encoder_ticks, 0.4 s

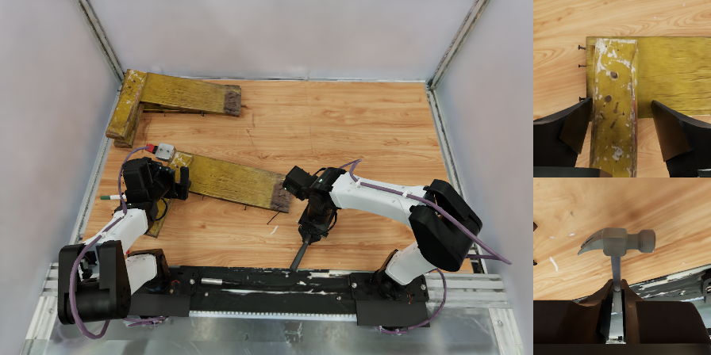R joints 52 88 52 -54 0 79, 119 -95 46, 0 0 -100, -46 -89 0, 10. L joints 7 62 15 14 18 12, 290 297 56, 83 -20 -52, -24 -97 0, 78. Camera -179 6 934, 48 2 -88, 3 -100 -1
2639,3047,2638,1434,2052,2946,10,2132,2750,2214,2212,2250,2179,78

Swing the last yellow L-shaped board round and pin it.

2384,2952,2543,1430,2054,2608,0,2106,2675,2345,1963,2232,2228,72
